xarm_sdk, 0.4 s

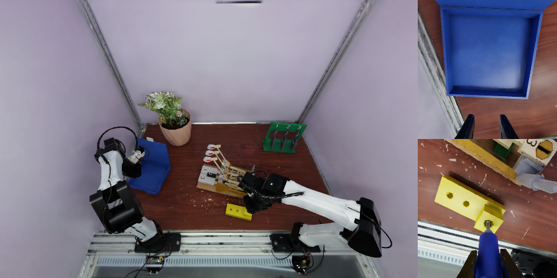R 120 -113 118, 5 9 -99, 27 -96 -7, 23. L 276 437 142, 19 -6 -98, -29 -96 0, 24. Camera -123 67 884, 64 1 -77, 0 -100 -1
right.set_servo_cartesian([119.6, -112.9, 117.7, -176.1, -4.3, 15.5])
right.set_gripper_position(226)
left.set_servo_cartesian([276.2, 437.0, 141.6, -179.9, -11.4, -17.1])
left.set_gripper_position(236)

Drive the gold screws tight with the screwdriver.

right.set_servo_cartesian([111.1, -126.3, 134.9, -171.5, -9.6, 14.9])
right.set_gripper_position(116)
left.set_servo_cartesian([276.2, 437.2, 141.6, -180.0, -11.4, -17.2])
left.set_gripper_position(240)
